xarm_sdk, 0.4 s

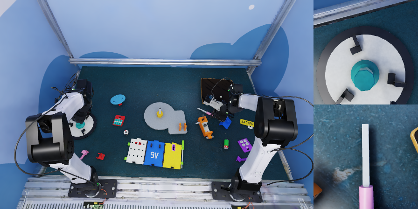R 387 -268 15, 26 38 -89, 85 -53 2, 12. L 308 427 97, 12 49 -86, 97 -24 -1, 41. Camera -123 27 847, 57 2 -82, 2 -100 0
right.set_servo_cartesian([386.6, -268.5, 14.8, 178.9, -27.2, 58.3])
right.set_gripper_position(107)
left.set_servo_cartesian([307.9, 426.7, 96.5, -179.6, -30.2, 75.8])
left.set_gripper_position(372)

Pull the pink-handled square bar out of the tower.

right.set_servo_cartesian([382.8, -271.1, 8.9, 179.1, -25.7, 58.0])
right.set_gripper_position(73)
left.set_gripper_position(382)
